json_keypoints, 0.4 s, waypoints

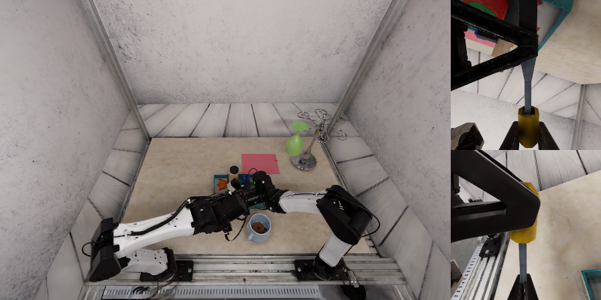R 205 71 144, -20 94 -27, 92 9 -38, 5. L 224 102 209, 81 0 -58, -20 94 -28, 16. Camera -144 76 886, 67 0 -74, 0 -100 0
{"right": {"points": [229.0, -42.1, 175.6, 193.3, 69.9, 148.4, 216.0, 72.1, 139.0]}, "left": {"points": [126.1, 102.7, 278.9, 220.2, 119.3, 204.3, 227.4, 85.6, 214.4]}}

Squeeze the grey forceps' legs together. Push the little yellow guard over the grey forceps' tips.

{"right": {"points": [239.7, -33.8, 199.3, 204.6, 78.6, 174.1, 222.9, 80.8, 166.3]}, "left": {"points": [125.0, 101.8, 275.5, 218.9, 110.5, 200.7, 222.8, 91.6, 206.1]}}
